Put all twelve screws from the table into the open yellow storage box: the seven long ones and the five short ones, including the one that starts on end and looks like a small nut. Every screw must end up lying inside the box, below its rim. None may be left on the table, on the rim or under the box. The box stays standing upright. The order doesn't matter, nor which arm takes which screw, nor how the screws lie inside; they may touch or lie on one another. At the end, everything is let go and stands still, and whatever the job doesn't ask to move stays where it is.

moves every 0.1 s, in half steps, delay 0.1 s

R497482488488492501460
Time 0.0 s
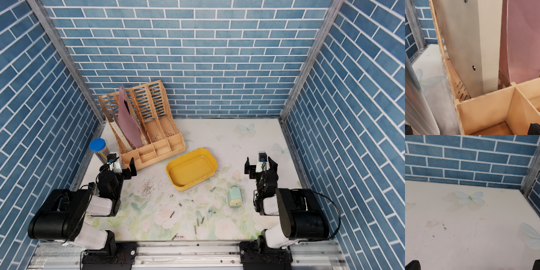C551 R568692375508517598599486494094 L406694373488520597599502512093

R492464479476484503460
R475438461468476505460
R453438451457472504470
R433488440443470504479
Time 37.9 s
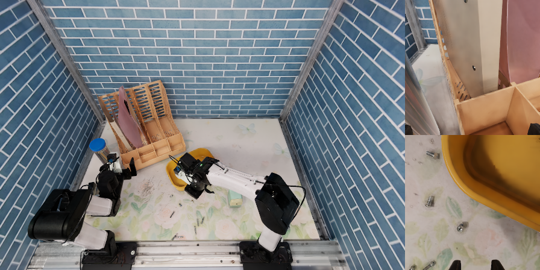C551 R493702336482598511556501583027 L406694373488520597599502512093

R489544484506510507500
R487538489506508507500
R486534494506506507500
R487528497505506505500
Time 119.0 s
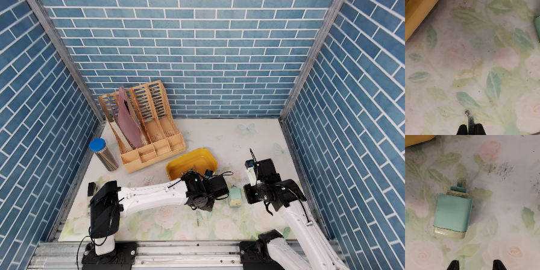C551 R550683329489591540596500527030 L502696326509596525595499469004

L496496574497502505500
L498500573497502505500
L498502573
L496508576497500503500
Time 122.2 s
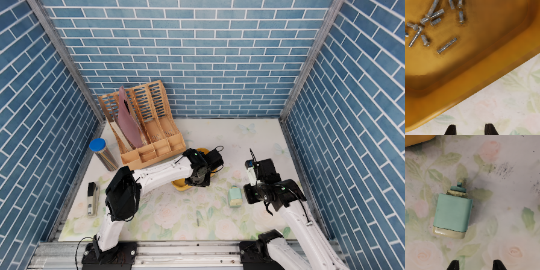C551 R550683329489591540596500527030 L496702345499598521600503491022

L508512427509486493500
L507518427509486493500
L507524429509486493500
L510526431509486493500
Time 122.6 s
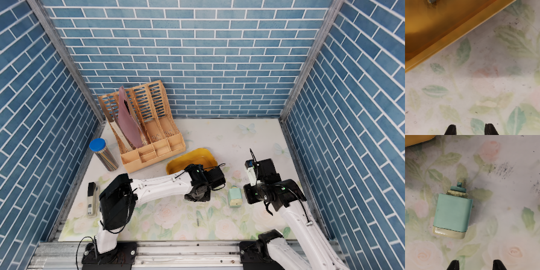C551 R550683329489591540596500527030 L496706331498598521600503495022

L510528431509486493500
L509524437509484493500
L508520446509484493500
L507512459508486492500
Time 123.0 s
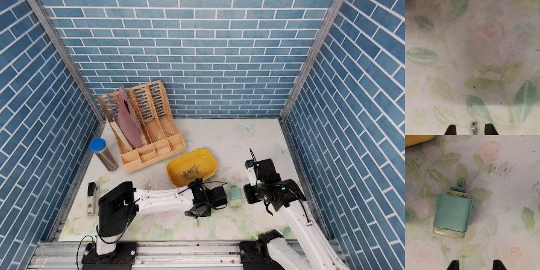C551 R550683329489591540596500527030 L496713319497598522600504499022

L506506469509488493500
L505502474507488494500
L504500478507490494500
L501500481505492496500
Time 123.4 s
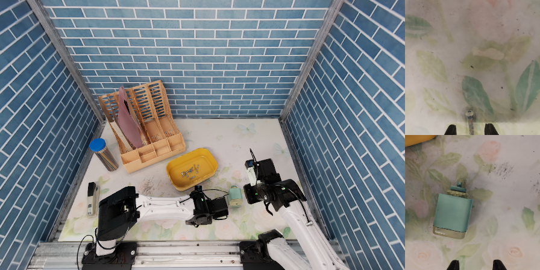C551 R550683329489591540596500527030 L497716313498597523600502503022

L500500484506492498500
L502498485506492498500
L500500484506494498500
L497502482506494498500
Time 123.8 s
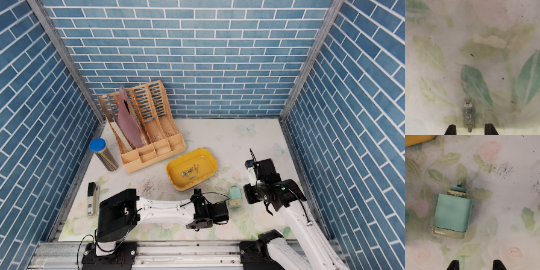C551 R550683329489591540596500527030 L498716310498597523600501506022

L496502487504496501500
L498498492504496501500
L499494498
L499494498
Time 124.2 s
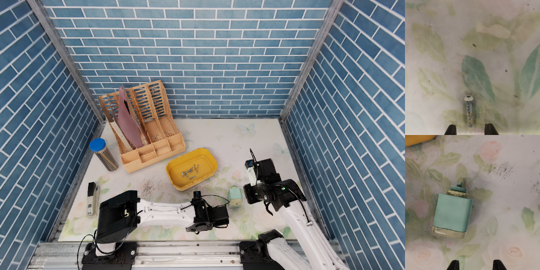C551 R550683329489591540596500527030 L497717308498597523600501508022

L498494499
L499494498
L498496499
L498496501
